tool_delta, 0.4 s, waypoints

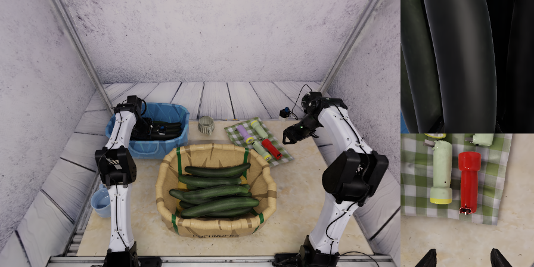R 393 627 517, -12 97 22, 89 1 45, 48. L -263 705 619, 15 94 32, -12 34 -93, 39. Camera 803, 0 75 66, 100 1 0

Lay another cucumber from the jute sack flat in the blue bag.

R500500500500500500499 L503498494501502501493
